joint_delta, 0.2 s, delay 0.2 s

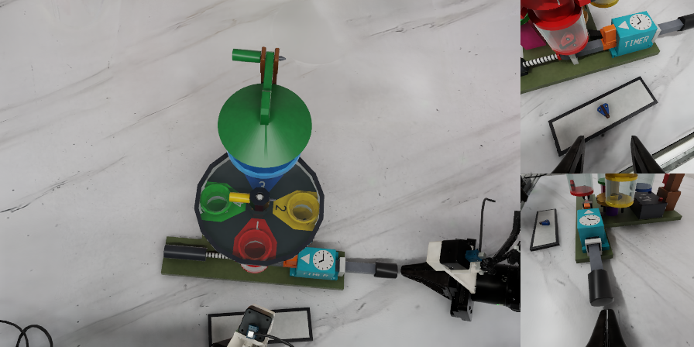R joints -22 95 24 -29 -66 -102, 198 -218 26, 26 87 -41, 96 -28 1, 0. L joints -96 86 40 -28 -43 -67, 84 18 58, 64 -28 -71, -40 -92 1, 40. Camera -10 16 853, 41 -1 -91, -1 -100 1

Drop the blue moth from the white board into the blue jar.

R500500500500500502500 L500501500493494501501
